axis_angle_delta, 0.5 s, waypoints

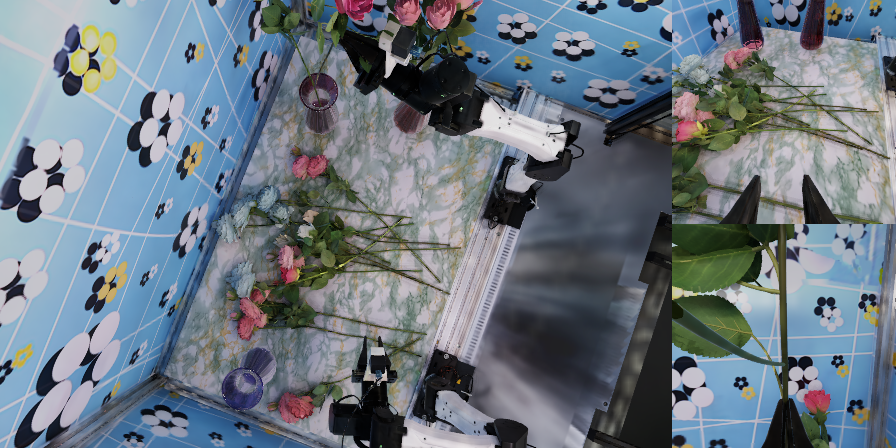R 522 -291 565, 94 -13 31, -13 -99 0, 1. L 245 216 220, 30 -83 -47, -94 -34 0, 29. Camera 405 40 1210, 2 -6 -100, -93 -36 0

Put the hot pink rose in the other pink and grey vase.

right position: 8.4 -0.5 -17.6; rotation: -0.01 1.00 -0.02 19.2; gripper: 0.0
left position: 0.0 0.0 0.0; rotation: -0.86 -0.38 -0.35 0.1; gripper: 3.0
